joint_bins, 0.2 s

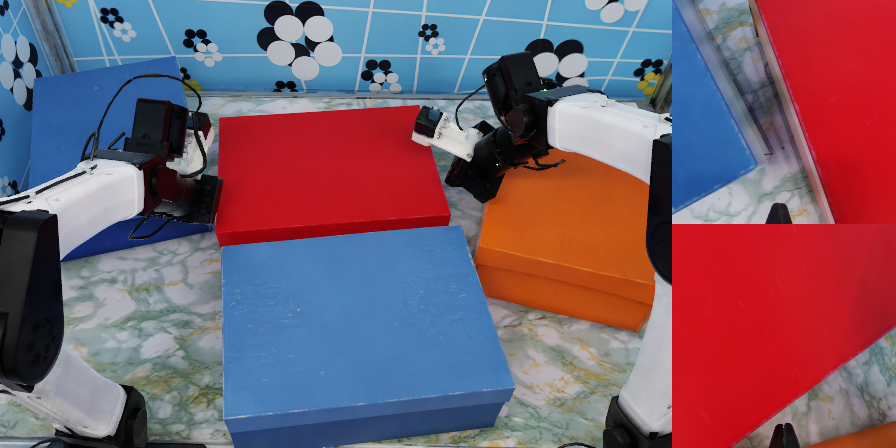R joints 18 104 78 -35 -15 -46, 410 -123 112, 36 40 -84, 89 -41 18, 0. L joints -8 79 49 -22 2 3, 356 252 111, 59 -11 -80, -19 -98 -1, 0. Camera -262 38 791, 65 2 -76, 2 -100 0

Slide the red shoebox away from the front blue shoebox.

134 128 129 131 122 131 0 122 128 130 132 135 125 0
